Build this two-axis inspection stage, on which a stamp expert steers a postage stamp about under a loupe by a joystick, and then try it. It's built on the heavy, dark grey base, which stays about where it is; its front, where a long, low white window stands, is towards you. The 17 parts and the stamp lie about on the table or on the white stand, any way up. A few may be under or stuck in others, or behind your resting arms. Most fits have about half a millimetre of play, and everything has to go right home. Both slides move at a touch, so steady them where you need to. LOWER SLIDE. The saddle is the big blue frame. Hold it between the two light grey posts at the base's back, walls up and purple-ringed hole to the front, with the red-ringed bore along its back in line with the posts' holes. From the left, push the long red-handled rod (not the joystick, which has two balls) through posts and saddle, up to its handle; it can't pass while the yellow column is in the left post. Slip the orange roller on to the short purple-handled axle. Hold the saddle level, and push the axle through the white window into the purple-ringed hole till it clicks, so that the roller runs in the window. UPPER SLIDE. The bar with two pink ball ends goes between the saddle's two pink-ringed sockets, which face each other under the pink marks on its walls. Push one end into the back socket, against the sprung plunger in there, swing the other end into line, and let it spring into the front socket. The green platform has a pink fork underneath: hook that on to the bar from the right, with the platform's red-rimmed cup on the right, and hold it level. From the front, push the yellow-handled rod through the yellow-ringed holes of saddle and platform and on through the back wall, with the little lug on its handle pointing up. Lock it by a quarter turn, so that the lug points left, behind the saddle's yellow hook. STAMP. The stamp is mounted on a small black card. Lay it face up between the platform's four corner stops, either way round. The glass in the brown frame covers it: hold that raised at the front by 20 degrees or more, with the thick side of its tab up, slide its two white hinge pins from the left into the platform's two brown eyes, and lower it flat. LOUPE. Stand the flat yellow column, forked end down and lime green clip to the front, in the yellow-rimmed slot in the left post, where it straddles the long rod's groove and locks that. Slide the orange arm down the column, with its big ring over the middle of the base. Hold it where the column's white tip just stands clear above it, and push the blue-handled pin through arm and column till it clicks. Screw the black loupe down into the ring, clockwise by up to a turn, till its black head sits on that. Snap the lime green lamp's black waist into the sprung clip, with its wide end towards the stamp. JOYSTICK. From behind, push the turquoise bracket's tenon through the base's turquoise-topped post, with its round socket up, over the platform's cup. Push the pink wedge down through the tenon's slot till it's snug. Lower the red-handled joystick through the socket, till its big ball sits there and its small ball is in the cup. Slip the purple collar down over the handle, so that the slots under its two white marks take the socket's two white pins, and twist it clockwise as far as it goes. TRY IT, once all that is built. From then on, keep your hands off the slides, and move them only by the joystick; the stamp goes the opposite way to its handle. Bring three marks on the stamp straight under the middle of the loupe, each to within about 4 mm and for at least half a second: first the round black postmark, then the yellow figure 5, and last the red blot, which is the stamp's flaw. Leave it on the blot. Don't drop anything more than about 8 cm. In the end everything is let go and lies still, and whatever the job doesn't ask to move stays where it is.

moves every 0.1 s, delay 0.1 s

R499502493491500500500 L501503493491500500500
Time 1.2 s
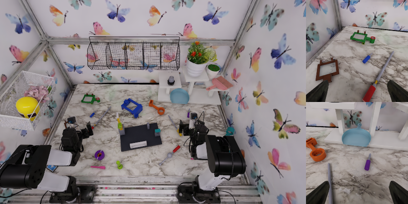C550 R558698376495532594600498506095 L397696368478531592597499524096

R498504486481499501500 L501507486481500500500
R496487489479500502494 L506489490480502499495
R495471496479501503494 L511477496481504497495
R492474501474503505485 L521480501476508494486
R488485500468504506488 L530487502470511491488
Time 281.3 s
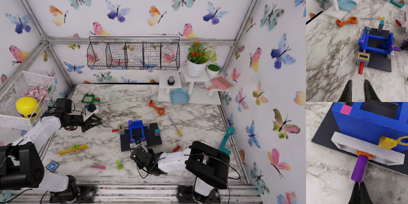C550 R486714331469577556586498550000 L432678362574558534542500409021

R487480518507503507500
R487479518508503507500
R487479518508503508500
R487479518507504508500
R487479518507504508500
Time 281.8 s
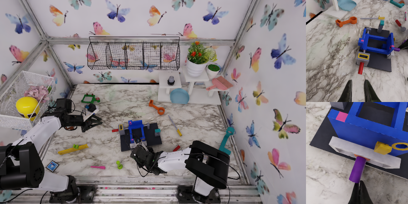C550 R486714332469576557586498550000 L432678362574558534542500409021

R487479518507504508500
R487483513505502507500
R488486508504501506500
R489487507503501505500
R489490505502500504500
R490491502501499504500
R490493500500499503500
R491493500500499503500
R491495498500498503500
R492497496499498502500
R492498494498497502500
R493498495498498502500
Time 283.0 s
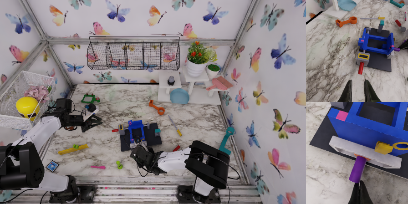C550 R486714332469576556586498550000 L432678362574558534542500409021

R493498496498498502500
R494498496
R494498496
R494498496
R494498496
R494498497
R494498497
R495497499
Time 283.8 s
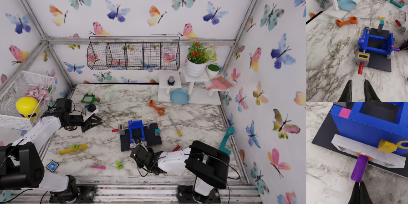C550 R486714331468577555586499551000 L432678362574558534542500409021

R497497500
R499498501
hold
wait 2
R511501490498504497514
R522503479495508495506
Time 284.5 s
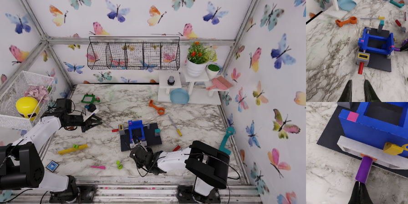C550 R484713331466577554585501553000 L432678362574558534542500409021

R536497489492517495512
R547489506491525496507
R560483523490534497522
R566479530489539498515
R570481527489542500513
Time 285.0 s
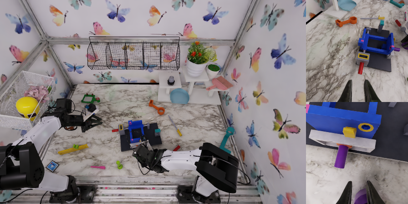C550 R496710331481583552595503531025 L432678362574558534542500409021

R572484521488543501506
R574490512487544501500
R573493506487544502500
R571494498487544503500
R570494492487544503500
